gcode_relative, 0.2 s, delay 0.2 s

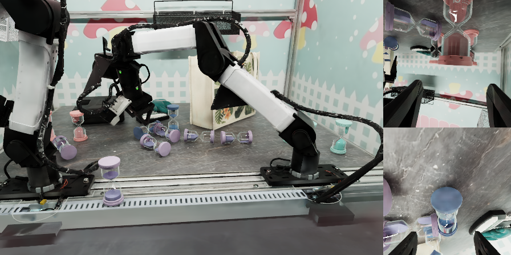R 281 117 80, 38 -10 -92, 71 67 22, 59. L 133 429 125, 72 -24 -65, 31 95 0, 64. Camera -560 28 346, 94 -9 -34, -9 -100 0

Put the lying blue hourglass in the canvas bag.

T1 G91 G1 X0.2 Y-0.3 Z-0.1 A0.2 B-0.1 C-0.2 S58.9
